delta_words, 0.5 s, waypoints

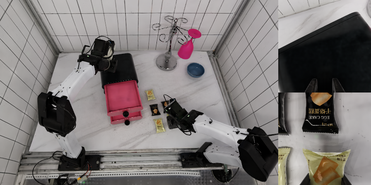R 200 850 317, -4 93 38, 98 -4 19, 37. L -141 684 574, 18 78 60, 96 0 -28, 22. Camera 884, 1 86 50, 100 -1 0

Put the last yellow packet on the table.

R left 6 down 8 near 1 ccw 1 tipleft 2 close 1 L left 1 down 23 near 5 tipnear 4 tipleft 1 close 1
